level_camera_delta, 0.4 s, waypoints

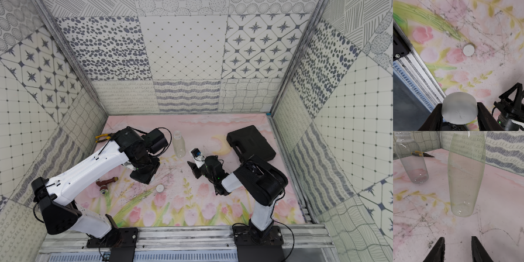R -36 797 456, -65 36 67, 72 -2 70, 30. L -194 658 302, 0 100 0, 38 0 93, 39. Camera 879, -1 77 63, 100 1 0

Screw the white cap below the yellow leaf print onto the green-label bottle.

R495472517511507512499 L500500500500500500495
